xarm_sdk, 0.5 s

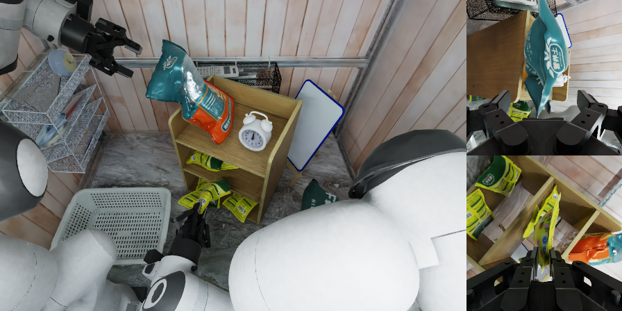R 191 34 274, 96 -20 -21, 28 55 78, 13. L 474 193 542, -2 -84 -55, -18 -53 83, 85. Camera -120 -48 890, 63 -2 -78, -2 -100 0
right.set_servo_cartesian([190.6, 34.1, 273.6, 104.8, 35.8, 87.1])
right.set_gripper_position(132)
left.set_servo_cartesian([474.0, 192.5, 541.7, 123.4, -8.2, -6.5])
left.set_gripper_position(850)

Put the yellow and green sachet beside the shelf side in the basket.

right.set_servo_cartesian([203.3, 80.1, 253.5, 115.0, 36.5, 114.5])
right.set_gripper_position(1)
left.set_servo_cartesian([474.0, 192.5, 541.8, 123.4, -8.1, -6.5])
